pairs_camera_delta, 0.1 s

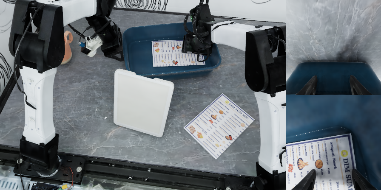R 205 -187 924, -1 2 100, 99 13 0, 64. L -87 -160 860, 34 48 81, -10 -84 54, 55. Camera 708, 0 -53 -85

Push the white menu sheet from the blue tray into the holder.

R: position x=-32 y=+11 z=+1 rotation rx=-1.2 ry=-4.7 rz=-1.6 grip=+1 | L: position x=+0 y=+0 z=+0 grip=+1
